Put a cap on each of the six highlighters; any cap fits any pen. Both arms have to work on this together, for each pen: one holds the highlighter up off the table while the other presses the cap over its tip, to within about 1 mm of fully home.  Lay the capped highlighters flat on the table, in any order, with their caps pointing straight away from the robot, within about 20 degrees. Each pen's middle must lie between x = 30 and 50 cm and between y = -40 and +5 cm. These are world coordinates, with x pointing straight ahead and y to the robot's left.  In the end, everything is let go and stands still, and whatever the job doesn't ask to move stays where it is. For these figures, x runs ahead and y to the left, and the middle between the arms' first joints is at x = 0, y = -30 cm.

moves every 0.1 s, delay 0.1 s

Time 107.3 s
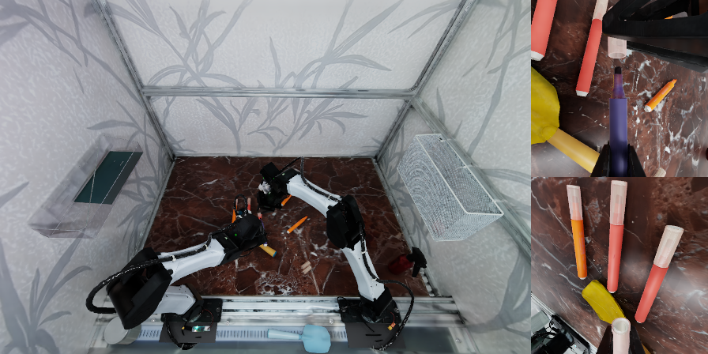C551 R494704364450586489585551511014 L501705341545572553580441512014

R501500492
R501500489
R500498489
R499498491
R499498491
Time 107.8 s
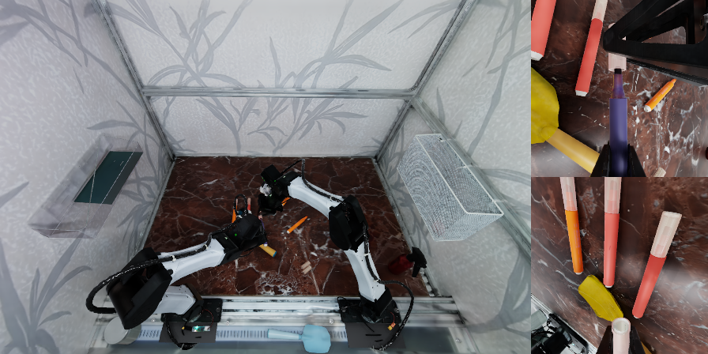C551 R495704361450586489585551511014 L501705341545571553580441512014

R499498489
R499498489
R499498492
R498498496
R498498497
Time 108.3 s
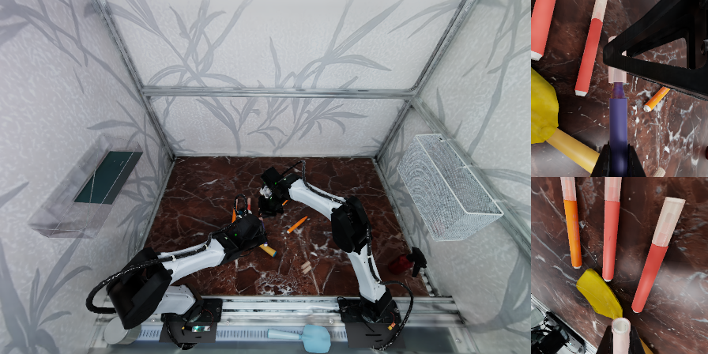C551 R495704359451586490586550512014 L501705341545571553580441512014

R498498497
R498498497
R498498497
R498498497
R498498497
R498498497
